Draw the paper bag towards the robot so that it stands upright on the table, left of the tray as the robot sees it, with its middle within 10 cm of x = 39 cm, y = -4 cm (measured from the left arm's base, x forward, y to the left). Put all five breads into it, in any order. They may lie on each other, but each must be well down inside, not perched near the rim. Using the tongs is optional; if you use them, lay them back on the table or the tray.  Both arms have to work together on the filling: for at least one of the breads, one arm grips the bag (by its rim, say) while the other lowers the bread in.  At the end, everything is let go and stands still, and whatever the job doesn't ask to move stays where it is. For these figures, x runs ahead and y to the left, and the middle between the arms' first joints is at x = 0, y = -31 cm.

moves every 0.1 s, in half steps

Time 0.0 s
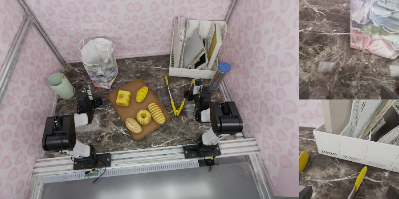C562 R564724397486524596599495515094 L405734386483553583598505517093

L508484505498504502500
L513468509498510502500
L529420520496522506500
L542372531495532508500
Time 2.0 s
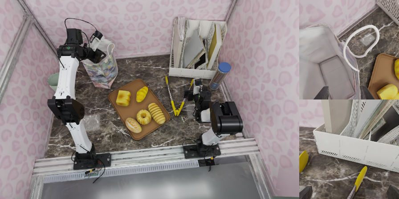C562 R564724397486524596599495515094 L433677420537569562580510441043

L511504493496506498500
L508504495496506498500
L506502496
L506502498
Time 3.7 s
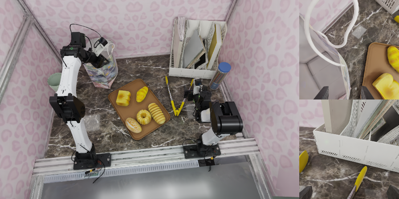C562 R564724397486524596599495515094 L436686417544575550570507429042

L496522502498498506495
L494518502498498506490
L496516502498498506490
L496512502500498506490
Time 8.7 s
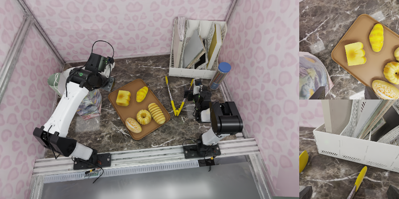C562 R564724397486524596599495515094 L448684374508588547594509467057

L539656509453466511525
L533662510458472505529
L537664517462478501516
L529654516464482497509
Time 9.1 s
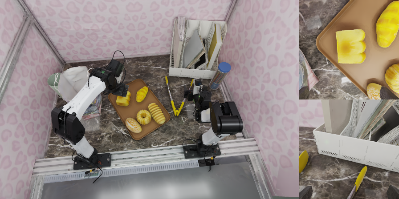C562 R564724397486524596599495515094 L453710376499596526597507478092

L525642514468484496500
L517606509476488494500
L512576503480492495500
L506542498488496495500
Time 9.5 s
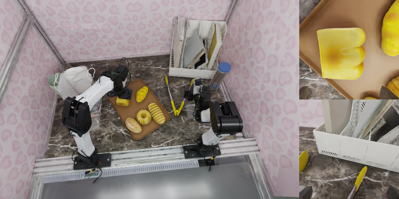C562 R564724397486524596599495515094 L456725378500599516598503482092

L500524496490496497500
L496518494490498501500
L495516492490498501500
L493516491490498503500
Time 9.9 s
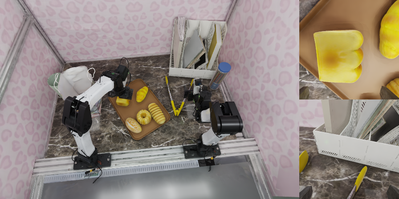C562 R564724397486524596599495515094 L457726378502599516598501483092

L493516491490498503500
L493514491492498503500
L494508494494500502500
L496500494
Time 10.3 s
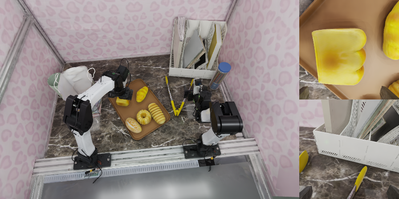C562 R564724397486524596599495515094 L456728378501599514599502484092

L498498496
hold
hold
hold
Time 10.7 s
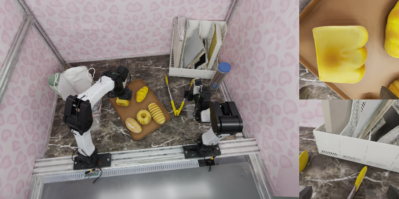C562 R564724397486524596599495515094 L456728377500599512599502484092

L502496502
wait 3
L498512500
L496526500
L496546502
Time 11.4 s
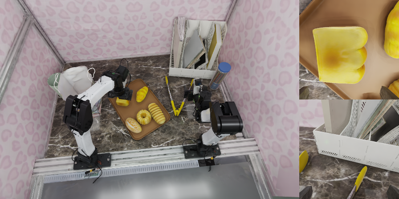C562 R564724397486524596599495515094 L456729377500599513599502484092

L494566502500502500500
L496574506
L499574510
L501564512
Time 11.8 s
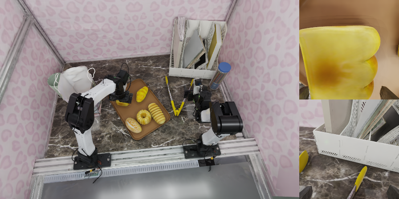C562 R564724397486524596599495515094 L455739377500599511599502483092

L503554512
L501540510
L499530508
L498522502
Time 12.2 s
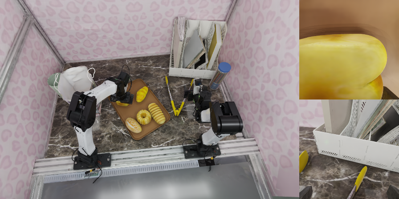C562 R564724397486524596599495515094 L455743379501599513599502483092

L498518500
L496518496
L496518494
L495518492
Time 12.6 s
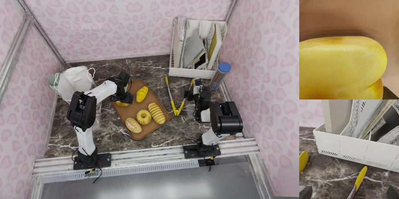C562 R564724397486524596599495515094 L456744380501599514599501483092

L495520492
L496514494498502502468
L498508498498502500468
L500502500500500500482
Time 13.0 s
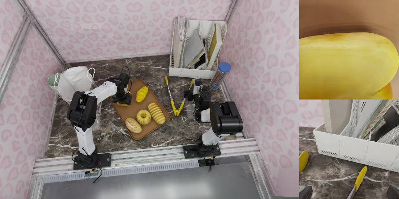C562 R564724397486524596599495515094 L455745379501599513598502483071

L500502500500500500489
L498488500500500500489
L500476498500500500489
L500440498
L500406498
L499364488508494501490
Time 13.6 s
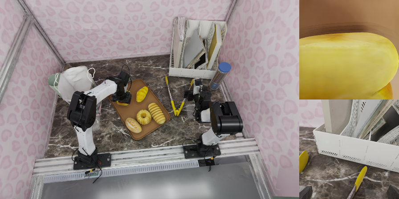C562 R564724397486524596599495515094 L455741379500599511598502482071

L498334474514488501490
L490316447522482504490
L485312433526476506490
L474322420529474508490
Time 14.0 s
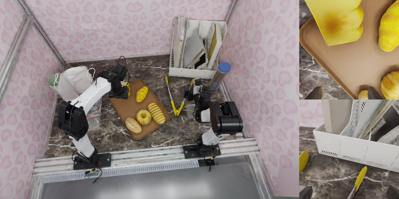C562 R564724397486524596599495515094 L455716374500598522599503489060

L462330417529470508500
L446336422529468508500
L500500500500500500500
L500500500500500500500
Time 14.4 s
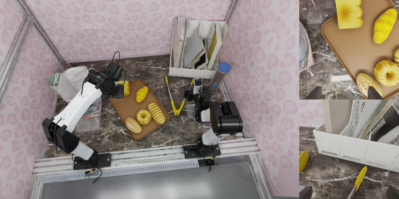C562 R564724397486524596599495515094 L453699366497595532600504497060

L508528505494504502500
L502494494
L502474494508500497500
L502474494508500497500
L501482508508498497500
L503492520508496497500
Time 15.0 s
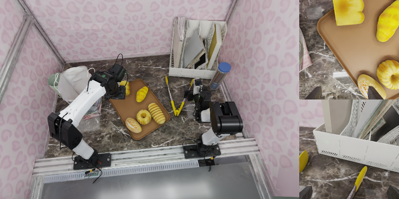C562 R564724397486524596599495515094 L453704367496596528600505496060

L508518553506492498519
L514544583506488498519
L516568611504484500524
L519578624504482500514
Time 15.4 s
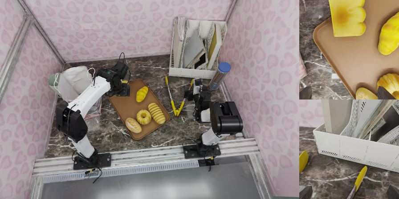C562 R564724397486524596599495515094 L454713377494597525600506500088

L519564620508482499508
L518550612510484499500
L512530585510486499500
L507516565510488499500
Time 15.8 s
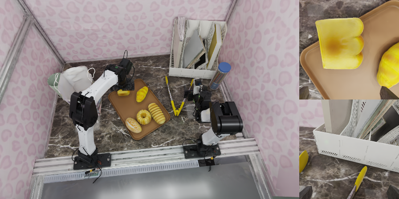C562 R564724397486524596599495515094 L457723391493597525600506506092

L501504538508492501500
L498496524508494501500
L499494518506494502500
L497494516506494502500
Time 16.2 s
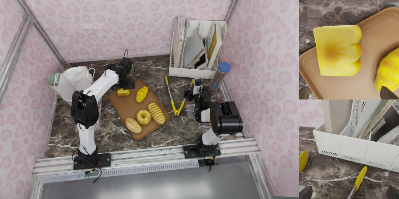C562 R564724397486524596599495515094 L458724394493596526600505507092

L495494516506494502500
L495496514504494502500
L497498512504496502500
L497500508
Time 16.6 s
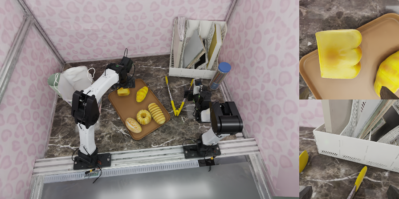C562 R564724397486524596599495515094 L458723395492596528599506509092

L498502502
L498500502
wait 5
L498512502
L496524504498500500500
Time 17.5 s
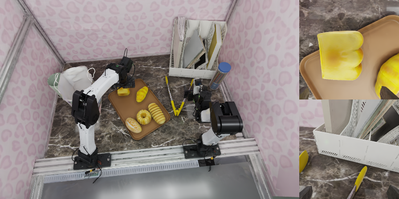C562 R564724397486524596599495515094 L457723396491595529599506510092

L491546507496500500500
L488570505492500501500
L488580505492500501500
L494578506492502501500
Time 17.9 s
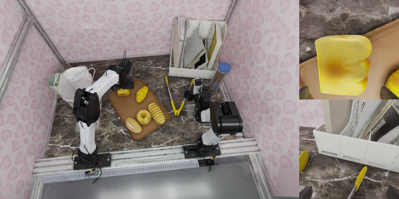C562 R564724397486524596599495515094 L455731398490596527599507512092

L499568508
L501562510
L500556506
L500550502
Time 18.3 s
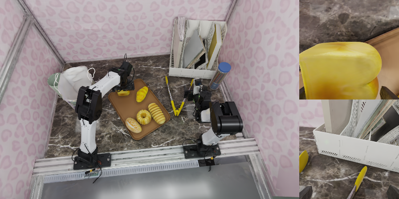C562 R564724397486524596599495515094 L454739401490596527599507512092

L500540498
L502532496
L503524492496504498500
L503520488496504498500
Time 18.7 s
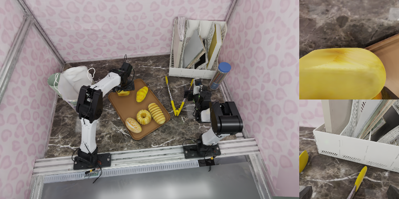C562 R564724397486524596599495515094 L454742402490595528599507512092

L501520486494504500500
L501520484494504500500
L501518486494504500500
L501518486494504500500
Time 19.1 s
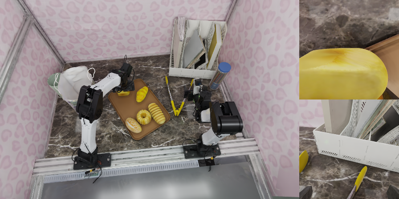C562 R564724397486524596599495515094 L454743402490595528599507512092

L501514486494504500468
L503512488494504498468
L501512488494504498482
L501510488494504500489
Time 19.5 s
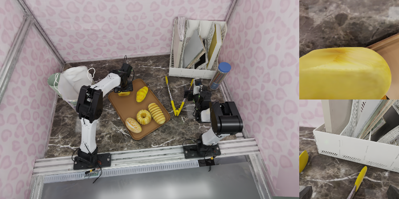C562 R564724397486524596599495515094 L454744402491596528599506511071

L501496488496502500489
L503482488496502500489
L503448488
L503414486
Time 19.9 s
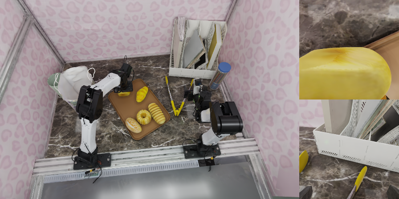C562 R564724397486524596599495515094 L454743401491596525599507511071

L507376464496500498490
L512348449498500494490
L510332419501498492490
L511324401503496490490
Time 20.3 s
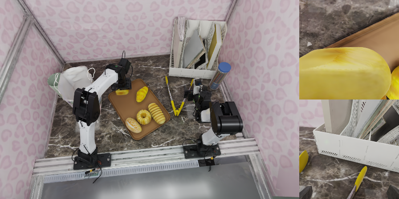C562 R564724397486524596599495515094 L454727394492597522599506510071

L504328386509494491490
L497338383511492493490
L478348384514490495490
L466358383516488499490
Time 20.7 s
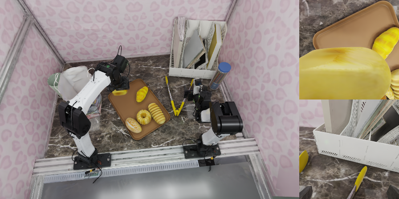C562 R564724397486524596599495515094 L455703379497596528599500511071

L448364390520486503490
L435364397524484506490
L414364415527482508490
L399362430531480508490
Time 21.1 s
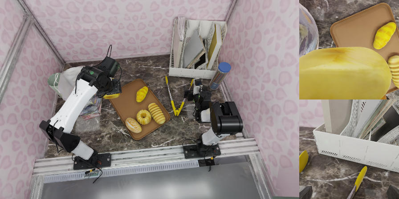C562 R564724397486524596599495515094 L447684364495593537599499515071

L378368463531480508490
L361378486531480510490
L348406521523482512490
L353430541515490513490
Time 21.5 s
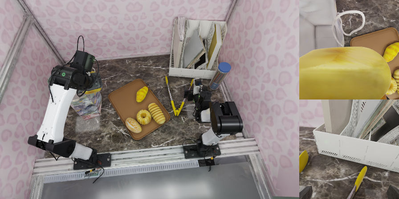C562 R564724397486524596599495515094 L426668364487587547596499529071

L377456559507498511490
L405476569502506506490
L444486556500510504490
L467484540502510502490
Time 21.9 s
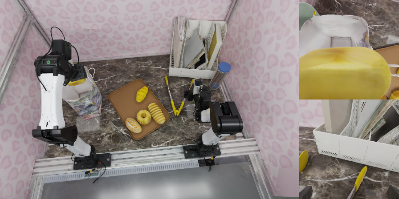C562 R564724397486524596599495515094 L408668375483588544594502533071

L489476515506510500490
L498470502508508501490
L498472496508504501490
L500474496508502501490
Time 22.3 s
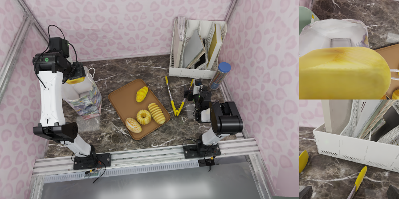C562 R564724397486524596599495515094 L408667376484588544596502529071

L500478498508500501490
L500480498508500501490
L498480500508500501490
L498484500508500501490
